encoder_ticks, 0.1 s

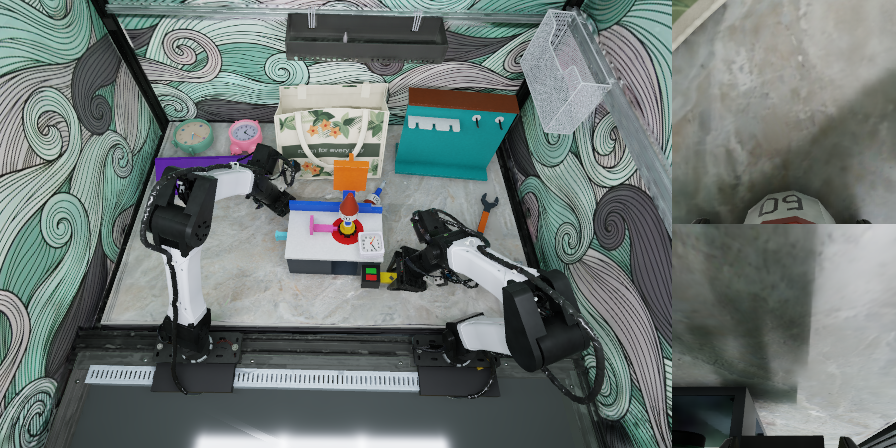R joints 20 73 31 -37 -28 114, 169 -161 52, 1 50 -87, -100 3 0, 46. L joints -18 117 72 -22 8 21, 421 143 19, 32 -26 -91, -64 -77 -1, 67. Camera -194 -12 931, 51 0 -86, 1 -100 1
2281,2875,2406,1621,1731,3349,46,1844,3378,2872,1792,2144,2282,67

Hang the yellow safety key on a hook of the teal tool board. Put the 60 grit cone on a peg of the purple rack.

2281,2875,2406,1621,1731,3349,46,1844,3376,2868,1790,2144,2283,66
